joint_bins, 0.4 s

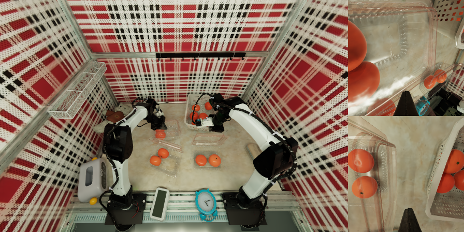R joints 19 104 101 -79 -5 -71, 336 -166 193, 8 12 -99, 100 1 9, 0. L joints -14 120 99 -61 35 -18, 396 110 121, -3 -60 -80, 4 -80 60, 0. Camera -51 54 796, 64 0 -77, -1 -100 0

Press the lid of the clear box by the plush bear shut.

128 128 128 127 128 129 0 129 127 113 142 129 129 0
